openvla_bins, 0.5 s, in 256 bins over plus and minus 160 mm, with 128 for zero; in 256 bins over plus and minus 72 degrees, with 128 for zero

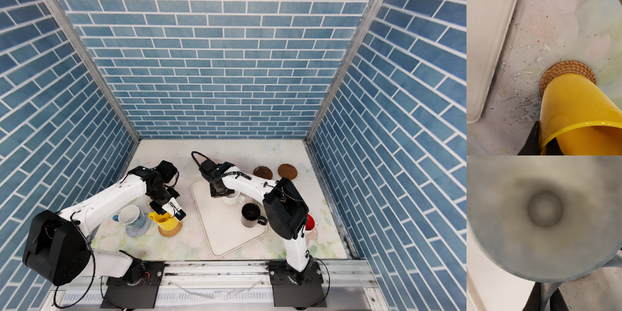R -52 178 788, -3 45 89, 98 -14 11, 8. L -262 230 709, 10 68 73, -64 60 -47, 6. Camera 801, 1 -64 -77

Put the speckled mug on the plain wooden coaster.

128 127 126 128 128 128 0 126 133 127 126 127 129 98
